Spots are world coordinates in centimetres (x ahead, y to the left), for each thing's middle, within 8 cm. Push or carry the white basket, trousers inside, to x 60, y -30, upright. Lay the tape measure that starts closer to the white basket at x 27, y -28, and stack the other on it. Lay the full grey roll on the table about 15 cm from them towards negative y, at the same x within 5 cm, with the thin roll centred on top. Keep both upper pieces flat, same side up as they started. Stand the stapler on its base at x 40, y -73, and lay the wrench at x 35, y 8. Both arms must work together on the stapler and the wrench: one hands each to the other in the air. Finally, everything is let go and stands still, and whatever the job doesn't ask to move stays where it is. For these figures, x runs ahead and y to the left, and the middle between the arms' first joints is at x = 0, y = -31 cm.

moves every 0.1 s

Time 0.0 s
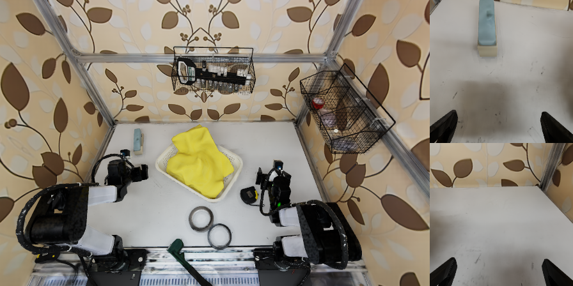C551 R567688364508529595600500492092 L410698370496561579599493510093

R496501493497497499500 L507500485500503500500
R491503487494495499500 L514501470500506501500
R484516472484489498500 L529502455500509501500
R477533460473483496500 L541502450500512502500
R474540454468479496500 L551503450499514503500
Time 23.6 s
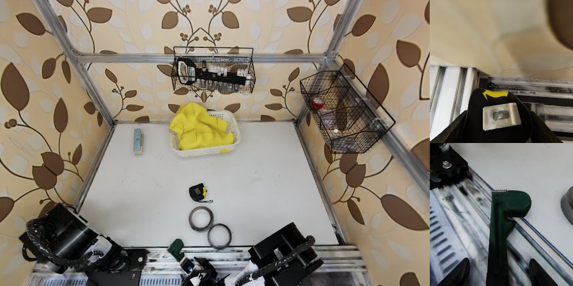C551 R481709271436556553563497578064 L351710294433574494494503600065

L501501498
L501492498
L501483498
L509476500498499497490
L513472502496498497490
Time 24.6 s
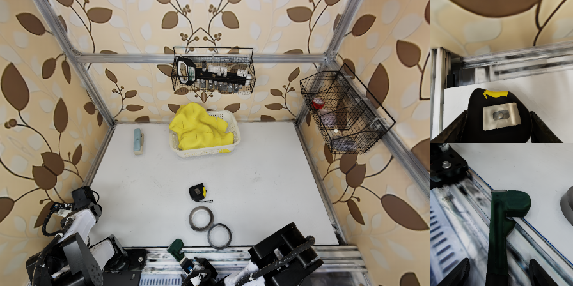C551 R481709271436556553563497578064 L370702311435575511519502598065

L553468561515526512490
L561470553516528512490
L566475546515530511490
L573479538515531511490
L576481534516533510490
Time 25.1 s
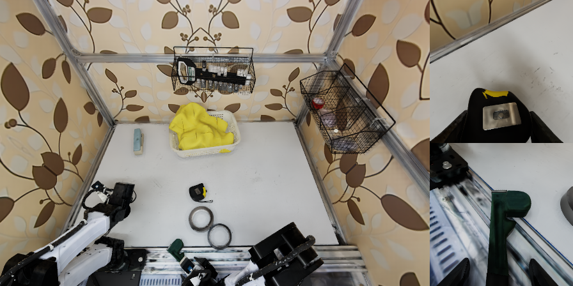C551 R481709271436556553563497578064 L399697331445565552566496575065

L581480531518533508490
L585478529520533506490
L589477522520533504490
L592477516520533503490
L592478506519532502490
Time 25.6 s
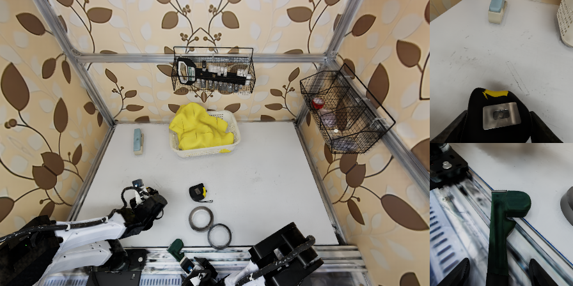C551 R481709271436556553563497578064 L434697337476554581595497530065

L592478498517531502490
L591478489516528502490
L591477484515526500490
L582476484513521498490
L571477484510516497490
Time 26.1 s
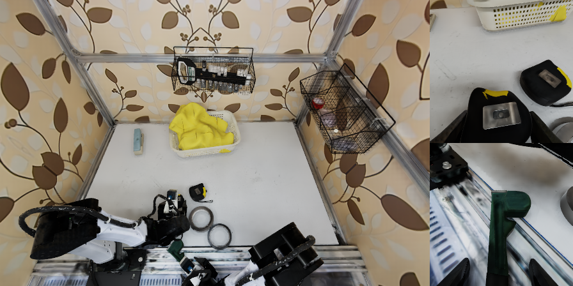C551 R481709271436555553563497578064 L466699329508547588599504489065

L545478492509508496490
L527480498507503496490
L513481503507499496490
L510482503506499496490
L510483504506499496490
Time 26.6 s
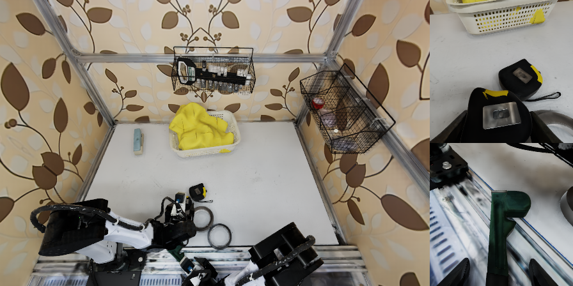C551 R481709271436555553563497578064 L473698327513545588599504484065

L510483504505499496490
L510485503505499496490
L508489502503500497490
L504494500
L501498499
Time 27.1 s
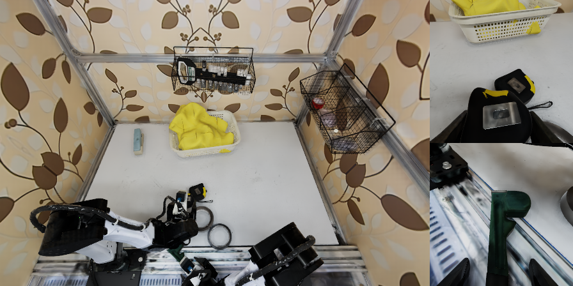C551 R481709271436555553563497578064 L475694329513540591599502485065

hold
hold
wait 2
L513496514500501500490
L526491528500503500490
L536494541500503498490
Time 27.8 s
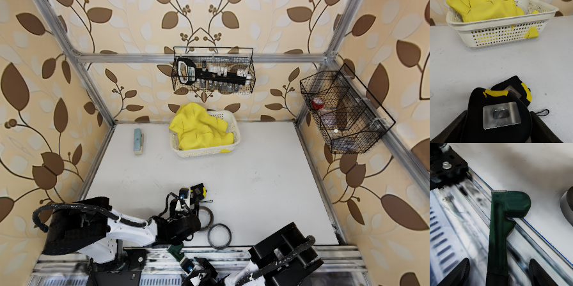C551 R481709271436555553563497578064 L478692331513539591599502485065

L539501546500503498490
L531511533499504498490
L522516522499504498490
L512520510498503499490
L506523505497503500490
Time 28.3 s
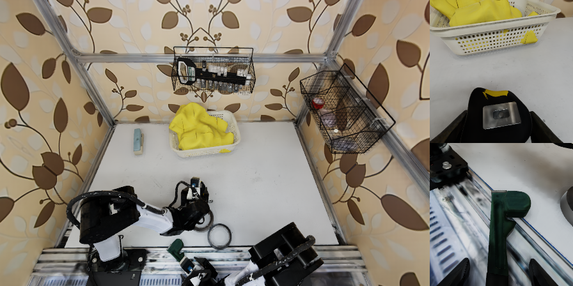C551 R481709271436555553563497578064 L486695344512539591599503486065

L505518503498502499490
L504511502498502498490
L503506502498502497490
L503505502498502498490
L503505502498502498490
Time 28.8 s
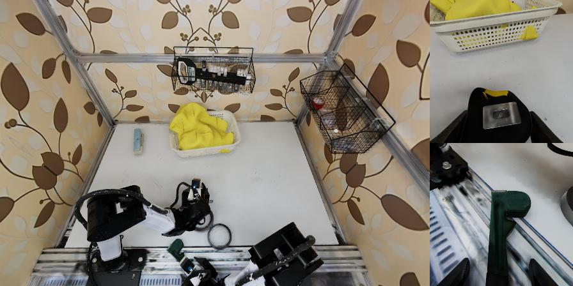C551 R481709271436555553563497578064 L487698344512539591599503485065

L502506502498502498490
L502505502
L501505500
L500504499
L499503499
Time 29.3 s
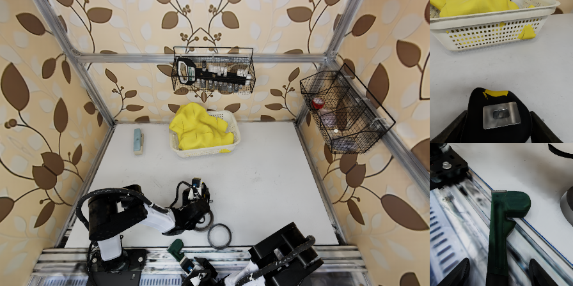C551 R481709271436555553563497578064 L488698345514540590599501484065

L498503499
L498502499
L497502499
L498502500
L498501500
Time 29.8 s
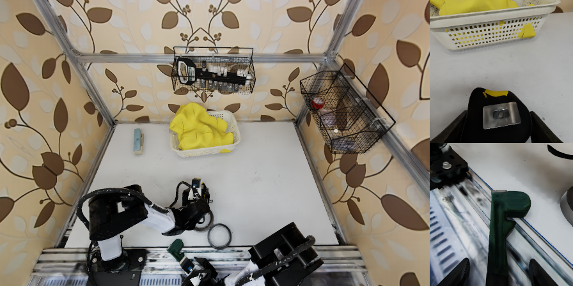C551 R481709271436555553563497578064 L487699345515541590599501484065

hold
hold
hold
R500500500500500500460 L500499500500500500528
R500500500500500500460 L501499500500500500528
R500500499500500500460 L501499500500500500525
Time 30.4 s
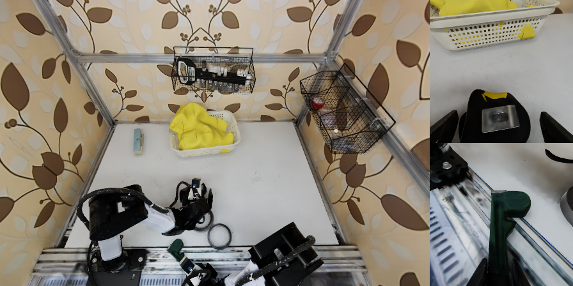C551 R481709271436555553563497578025 L488699345515540590599501484091

R500500499500500500475
R500501500500500500476 L498494493
R500501500500500500476 L497487487
R500501499500499500476 L488479477498499504500
R500501500 L479474468496499507500
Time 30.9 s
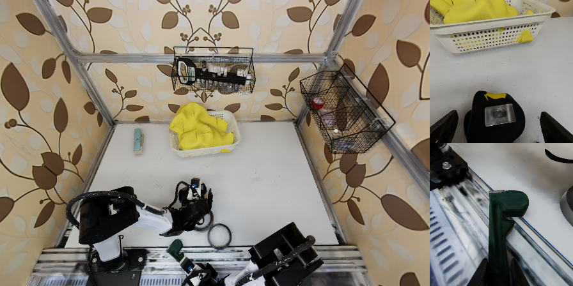C551 R481708271436555553563497578024 L487695343515540591599500484091

R500500499 L461474473483495498500
R500500499 L444477482470490489500
R500490500 L438480491458486479500
R500479500 L442484493450485473500
R494465514503496496490 L454486492447487469500
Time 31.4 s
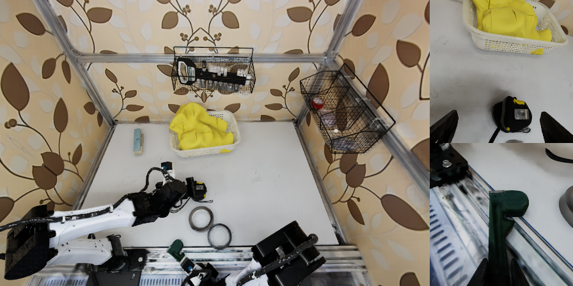C551 R482708271437557553562496578024 L470675342516556581596472501091

R485453530507493494490 L460487488446489467500
R473445552512491494490 L464484485446490464500
R464442563516488493490 L469478483447491462500
R461444568518487492490 L469470485449490459500
R458444568519485492490 L469466487450489458500
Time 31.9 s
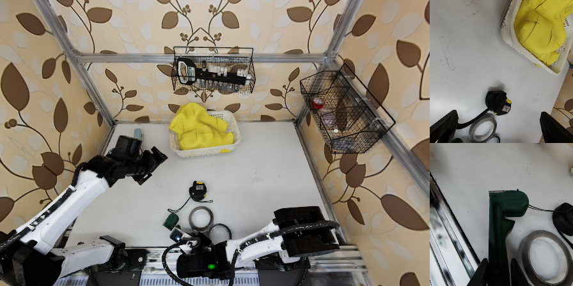C551 R476694296444561556555477580024 L446660351533580550564442551091

R456441568519485494490 L468469497461490465500
R455438569520485495490 L469470505472491473500
R454438571520485496490 L488480496482498482500
R454442572520486495490 L503489488488502488500
R455445573518487495490 L512497480491504491500
